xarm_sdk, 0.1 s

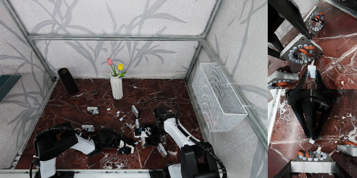R 185 -177 76, -8 54 -84, 99 14 0, 67. L 175 -116 42, 11 -92 -38, -78 15 -60, 14. Camera -102 -110 867, 64 -1 -76, 0 -100 1
right.set_servo_cartesian([185.5, -177.1, 76.2, -179.8, -33.0, 97.6])
right.set_gripper_position(607)
left.set_servo_cartesian([175.1, -116.1, 42.1, -122.5, -44.6, -148.9])
left.set_gripper_position(124)

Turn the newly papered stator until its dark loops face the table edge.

right.set_servo_cartesian([185.5, -177.1, 76.2, -179.8, -33.0, 97.8])
right.set_gripper_position(515)
left.set_servo_cartesian([178.1, -119.1, 52.9, -119.6, -44.2, -150.4])
left.set_gripper_position(114)
